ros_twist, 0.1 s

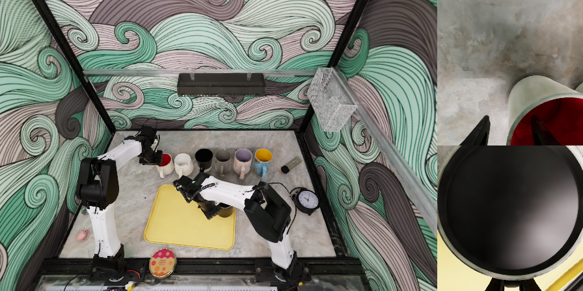R 209 -42 73, 11 -18 -98, -83 -55 1, 15. L 465 248 62, 30 -1 -95, 0 -100 1, 47. Camera -133 -67 898, 65 0 -76, 0 -100 0

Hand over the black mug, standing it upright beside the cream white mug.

right_twist: {linear: {x: 0.000, y: 0.000, z: 0.000}, angular: {x: 0.00, y: 0.00, z: 0.00}}
right_gripper: {position: 0.000}
left_twist: {linear: {x: -0.003, y: 0.001, z: 0.003}, angular: {x: 0.01, y: 0.02, z: 0.00}}
left_gripper: {position: 0.048}
